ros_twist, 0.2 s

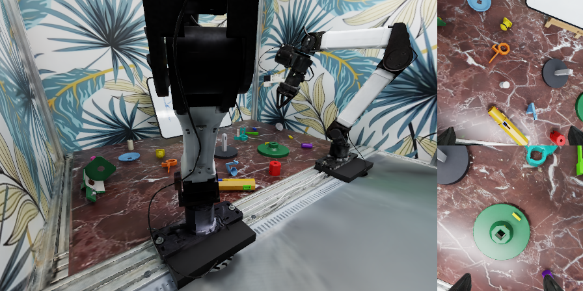R 229 -225 210, 32 13 -94, 40 -92 1, 60. L 188 245 323, 55 -12 -83, 22 -94 28, 93. Camera -301 462 349, 77 -53 -36, -57 -82 0

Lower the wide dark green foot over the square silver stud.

right_twist: {linear: {x: 0.003, y: 0.009, z: -0.259}, angular: {x: -0.30, y: 0.20, z: 1.61}}
right_gripper: {position: 0.059}
left_twist: {linear: {x: 0.000, y: 0.000, z: 0.000}, angular: {x: 0.00, y: 0.00, z: 0.00}}
left_gripper: {position: 0.093}
